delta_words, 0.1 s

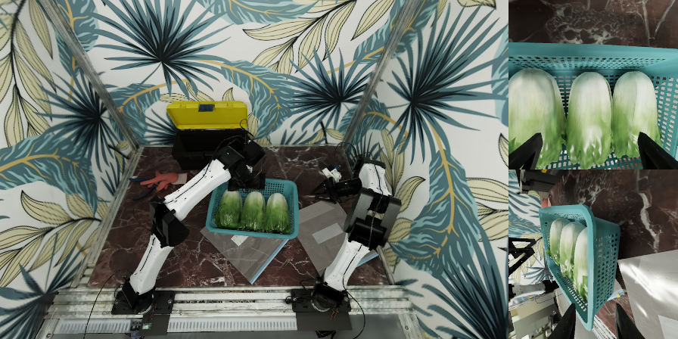R 249 731 450, -80 59 11, 59 80 -4, 38. L -9 713 471, 21 95 24, 98 -19 -8, 93. Camera 883, 1 79 62, 100 -1 0

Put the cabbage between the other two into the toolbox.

R left 6 up 6 away 2 cw 2 tipleft 4 close 1 L up 3 near 1 tipaway 0 open 1
